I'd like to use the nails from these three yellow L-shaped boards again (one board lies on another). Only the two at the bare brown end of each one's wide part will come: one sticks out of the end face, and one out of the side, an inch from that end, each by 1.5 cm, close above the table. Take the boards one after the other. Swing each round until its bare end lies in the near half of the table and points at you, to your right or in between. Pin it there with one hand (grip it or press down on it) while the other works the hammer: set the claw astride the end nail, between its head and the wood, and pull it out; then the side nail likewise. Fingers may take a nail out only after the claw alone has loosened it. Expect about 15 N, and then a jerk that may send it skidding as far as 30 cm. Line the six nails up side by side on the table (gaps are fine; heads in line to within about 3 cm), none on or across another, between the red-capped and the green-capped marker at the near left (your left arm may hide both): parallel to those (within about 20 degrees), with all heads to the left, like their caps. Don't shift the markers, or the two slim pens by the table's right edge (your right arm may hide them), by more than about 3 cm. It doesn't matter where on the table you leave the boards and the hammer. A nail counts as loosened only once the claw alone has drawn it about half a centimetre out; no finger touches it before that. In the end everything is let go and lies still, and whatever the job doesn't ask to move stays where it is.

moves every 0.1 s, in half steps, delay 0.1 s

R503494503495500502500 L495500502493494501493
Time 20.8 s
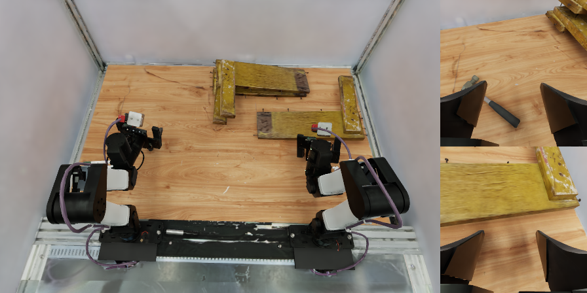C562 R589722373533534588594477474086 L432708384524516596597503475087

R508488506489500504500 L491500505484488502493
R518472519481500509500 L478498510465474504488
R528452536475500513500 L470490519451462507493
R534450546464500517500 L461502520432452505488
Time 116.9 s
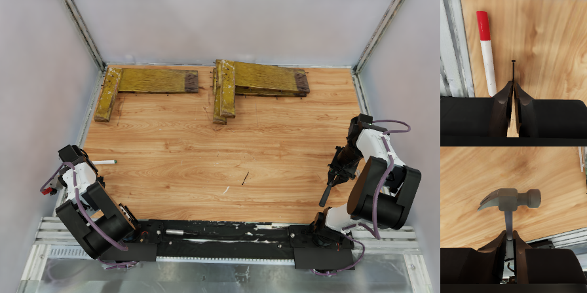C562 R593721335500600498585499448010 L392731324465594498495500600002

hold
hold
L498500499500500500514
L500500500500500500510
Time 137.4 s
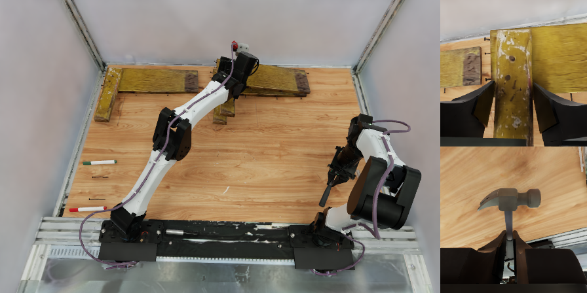C562 R593721335500600498585499448010 L504706439491551586597523496058

hold
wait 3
L500490500500500500490
L502484501
L502470501498500504490
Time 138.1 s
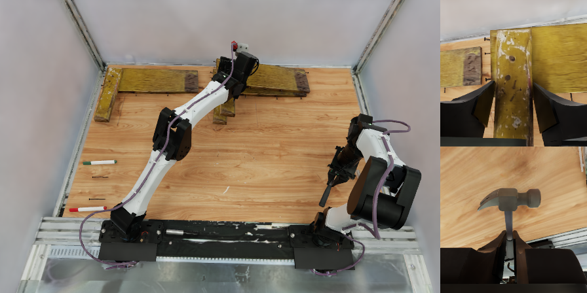C562 R593721335500600498585499448010 L504706439491551586597523497058

L503456499
L502452495499502506490
L499450488500504504490
L499456487
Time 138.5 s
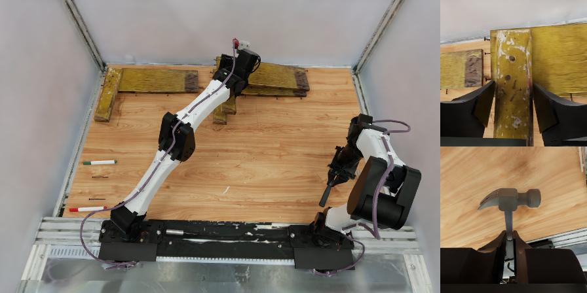C562 R593721335500600498585499448010 L504705441489551585597524498058

L501458487
L501458487
L501458487
L501458487
L501458487
L501458487
L501460487
L499460488
L500464491
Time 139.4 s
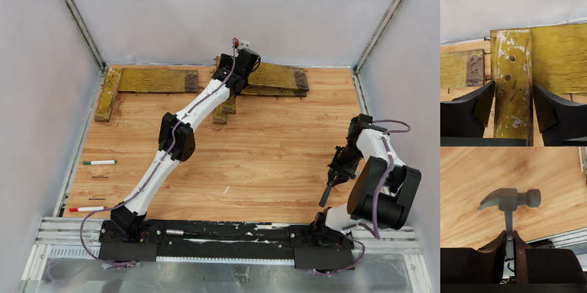C562 R593721335500600498585499448010 L503703440489551585597526497058

L500472496
L504486502
L507494505503500493490
L508496506503500493490
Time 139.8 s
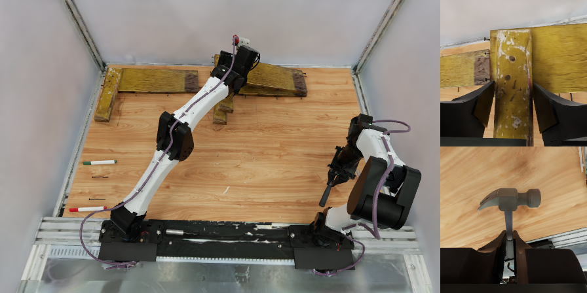C562 R593721335500600498585499448010 L502700439488552585596529496058

L510496507503500493490
L510496507503500493490
L510492507505500489490
L512488508506498487490
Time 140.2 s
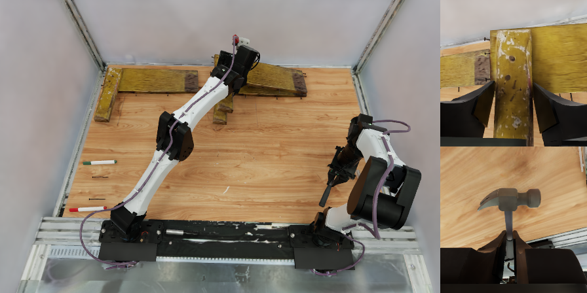C562 R593721335500600498585499448010 L502700439488552585596529496058

L514480508509498480490
L516466507510498472490
L518454508514498464490
L522436510516500459490
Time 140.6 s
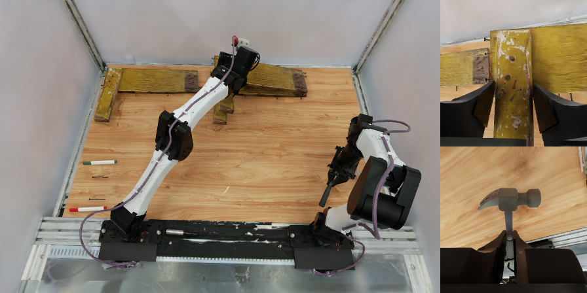C562 R593721335500600498585499448010 L502701438489553584596526496058

L527420512521500452490
L528410517523500449490
L519416511521500452490
L515424506521502452490
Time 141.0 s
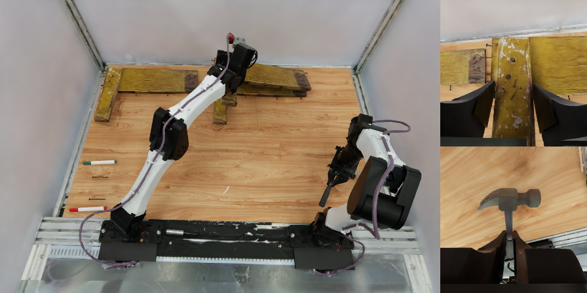C562 R593721335500600498585499448010 L503695437494551586599515498058

L490434483519504456490
L467440461517508462490
L441444441516510468490
L430438436519514471490
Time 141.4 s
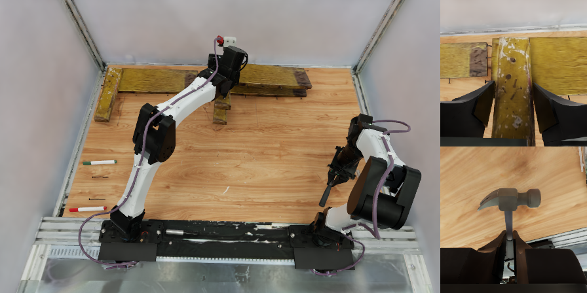C562 R593721335500600498585499448010 L494695428498553585600508497058

L430438436523516473490
L432442437524518476490
L434452436523520477490
L437464435520522480490
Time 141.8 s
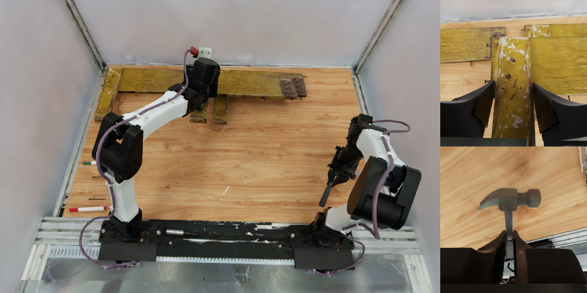C562 R593721335500600498585499448010 L475691413502551586600504495058

L436476432516524483490
L437484430513524486490
L437488430512526488490
L438492429511526490490
